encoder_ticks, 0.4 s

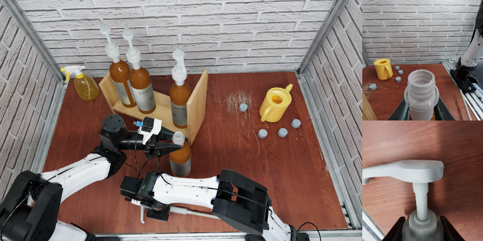R joints 72 121 87 -57 1 -6, 124 64 23, -1 -2 -100, 98 -22 0, 44. L joints -25 90 43 47 68 1, 266 4 250, -6 -100 -1, -100 6 0, 29. Camera -49 -22 892, 52 2 -86, -2 -100 -3
2867,3429,3040,1403,2054,1978,44,1758,3076,2533,2578,2816,2062,29

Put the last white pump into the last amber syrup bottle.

2857,3231,3018,1342,2037,1959,0,1758,3076,2533,2578,2816,2062,0
